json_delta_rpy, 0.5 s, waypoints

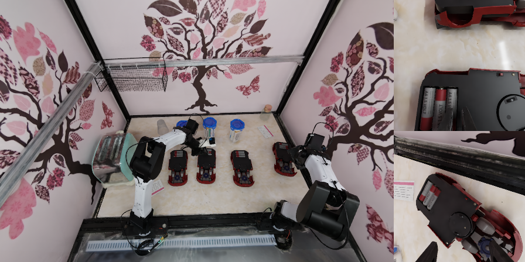R 271 -457 131, 50 -28 -82, -85 -33 -40, 55. L 351 2 81, -3 -62 -78, -100 7 -2, 12. Camera -150 49 860, 65 0 -76, -3 -100 -3

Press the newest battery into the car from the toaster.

{"right": {"position": {"x": 0.0, "y": 0.1, "z": 0.0}, "rotation": {"roll": 0.0, "pitch": 0.0, "yaw": 0.1}}, "left": {"position": {"x": -73.4, "y": 104.2, "z": 51.9}, "rotation": {"roll": 2.6, "pitch": 1.2, "yaw": 34.4}, "grip": 0.60}}
